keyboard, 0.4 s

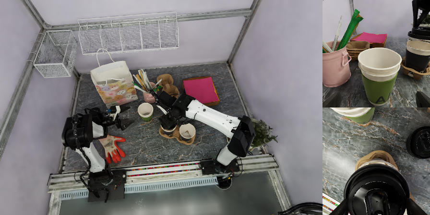R 23 805 378, -18 97 19, 76 1 65, 70. L -203 864 445, 94 4 34, 34 -1 -94, 92. Camera 979, -2 87 49, 100 2 0

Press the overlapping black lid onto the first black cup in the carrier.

R> x2
